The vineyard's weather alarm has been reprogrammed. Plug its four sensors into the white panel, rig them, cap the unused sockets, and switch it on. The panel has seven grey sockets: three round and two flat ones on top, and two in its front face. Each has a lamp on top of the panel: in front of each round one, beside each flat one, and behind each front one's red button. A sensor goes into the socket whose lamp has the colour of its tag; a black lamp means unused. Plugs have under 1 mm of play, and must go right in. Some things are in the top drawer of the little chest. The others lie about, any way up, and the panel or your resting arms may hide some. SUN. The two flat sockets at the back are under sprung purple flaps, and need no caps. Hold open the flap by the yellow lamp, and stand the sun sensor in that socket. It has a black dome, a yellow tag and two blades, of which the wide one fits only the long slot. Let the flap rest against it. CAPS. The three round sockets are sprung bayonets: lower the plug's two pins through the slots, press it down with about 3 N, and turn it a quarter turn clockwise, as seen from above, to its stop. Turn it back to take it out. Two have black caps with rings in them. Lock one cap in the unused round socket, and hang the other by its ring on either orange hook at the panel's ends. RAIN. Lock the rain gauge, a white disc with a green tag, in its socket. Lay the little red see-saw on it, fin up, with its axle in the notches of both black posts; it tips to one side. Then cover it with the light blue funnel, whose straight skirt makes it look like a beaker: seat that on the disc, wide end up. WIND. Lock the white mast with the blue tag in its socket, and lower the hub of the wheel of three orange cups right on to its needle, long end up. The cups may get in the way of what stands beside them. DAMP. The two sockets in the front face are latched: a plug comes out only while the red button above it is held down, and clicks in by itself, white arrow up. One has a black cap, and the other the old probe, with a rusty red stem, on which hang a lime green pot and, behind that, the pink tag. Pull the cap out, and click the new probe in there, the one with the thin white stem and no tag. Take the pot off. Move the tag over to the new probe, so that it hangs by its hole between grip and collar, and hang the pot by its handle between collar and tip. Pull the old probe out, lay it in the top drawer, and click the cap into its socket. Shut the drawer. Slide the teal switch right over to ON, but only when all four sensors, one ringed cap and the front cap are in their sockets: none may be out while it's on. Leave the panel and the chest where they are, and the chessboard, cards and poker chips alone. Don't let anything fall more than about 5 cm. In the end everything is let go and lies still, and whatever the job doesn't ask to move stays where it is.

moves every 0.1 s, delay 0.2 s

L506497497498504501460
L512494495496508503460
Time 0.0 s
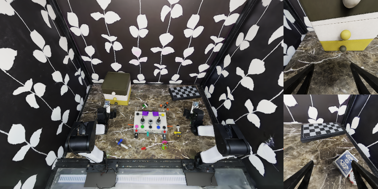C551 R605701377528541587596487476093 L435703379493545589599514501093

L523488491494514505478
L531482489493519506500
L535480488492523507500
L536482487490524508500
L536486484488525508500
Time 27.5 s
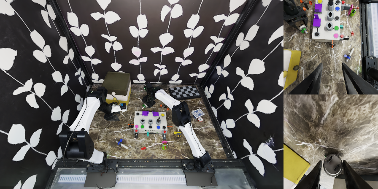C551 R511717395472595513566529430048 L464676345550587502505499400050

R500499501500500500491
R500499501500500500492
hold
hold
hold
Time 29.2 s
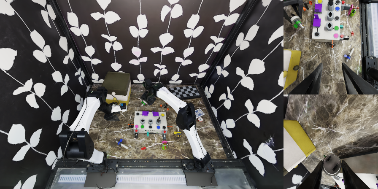C551 R509695388474594523577535446045 L464676345550587502505499400050

R496444481524480497490
R496449484525480497490
R496461484526480497490
R495470485526480497490
R494477485526480498490
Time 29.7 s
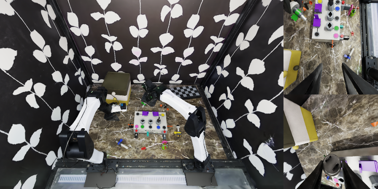C551 R509682378474590535589537472045 L464676345550587502505499400050

R492478488527480499490
R491478489528480500490
R490477489528480501490
R489476489529480501490
R489475489529480502490
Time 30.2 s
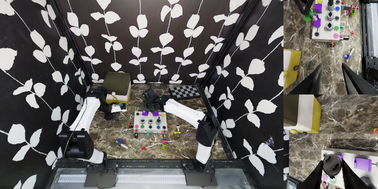C551 R508684368470584545595532503045 L464676345550587502505499400050

R489474489529480502490
R489474488528481502490
R488474487528481502490
R488474486528481502490
R489475485528480502490
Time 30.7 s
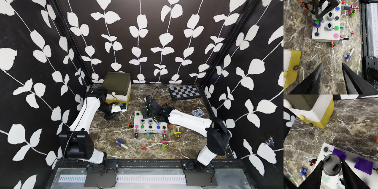C551 R507685359461574555591522534045 L464676345550587502505499400050

R490475487527481503490
R491474492522486504490
R491477492520487504490
R492478492518489504490
R494479491517490504490
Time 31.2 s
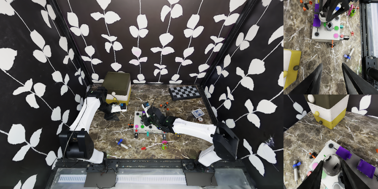C551 R505686352451563561582509557045 L464676345550587502505499400050

R495480492514491504490
R495483495511493505490
R496486497509495505490
R497489497508496505490
R497490497507497505490
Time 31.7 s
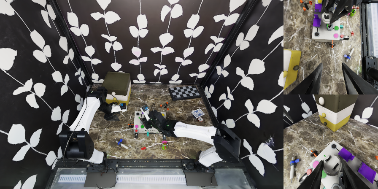C551 R504686350446557562576500565045 L464676345550587502505499400050

R498490497506497505490
R498490497504497504490
R499490497504498504490
R499490497503498504490
R499490497503498504490
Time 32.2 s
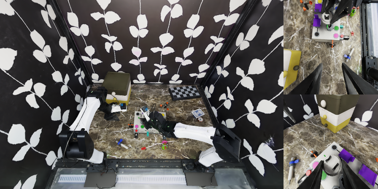C551 R503686350444554563575499566045 L464676345550587502505499400050

R499490497503498503490
R498490498502498503490
R498491499502499503490
R498492500502499503490
R499496500
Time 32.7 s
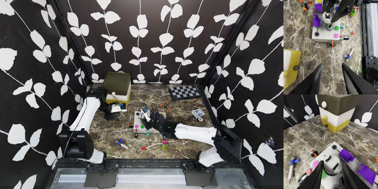C551 R503685349443552564574499567045 L464676345550587502505499400050

R499498500
hold
hold
hold
R501501499
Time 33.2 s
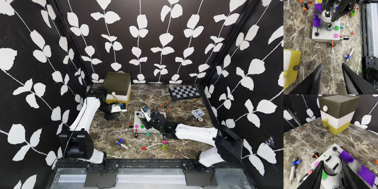C551 R503683349441550564573499568045 L464676345550587502505499400050

R501502498
R501505498
R501507498
R501505499
R500503500
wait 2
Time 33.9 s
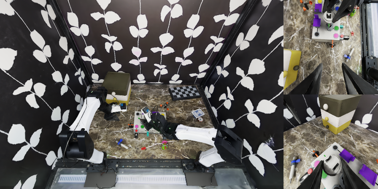C551 R503685348441550564573499568045 L464676345550587502505499400050

hold
hold
hold
hold
hold
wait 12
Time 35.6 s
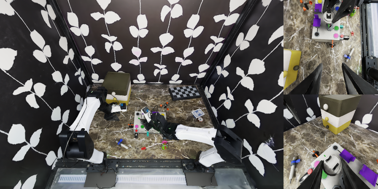C551 R503685348441550564573499568045 L464676345550587502505499400050

hold
R500502500
R500504499
R501506499
R502509499
R502511500
R501512501
R501509501
